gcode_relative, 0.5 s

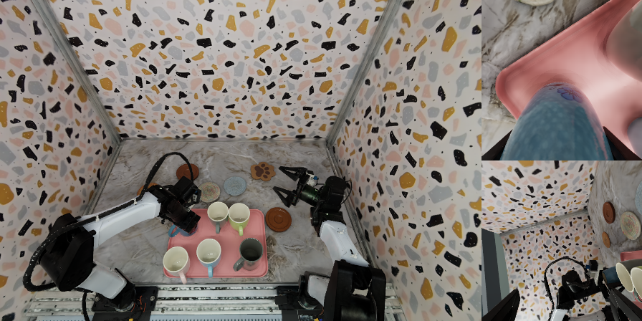R 317 -213 252, 59 81 -4, -23 12 -97, 91. L 240 132 79, 16 -9 -98, -50 -87 0, 80. Camera -137 -56 886, 65 -2 -76, -1 -100 2

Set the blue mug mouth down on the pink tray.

T1 G91 G1 X0.0 Y0.0 Z0.0 A0.0 B0.0 C0.0 S92.0
T2 G91 G1 X-0.1 Y-0.1 Z-18.0 A-0.1 B-0.2 C0.0 S39.5
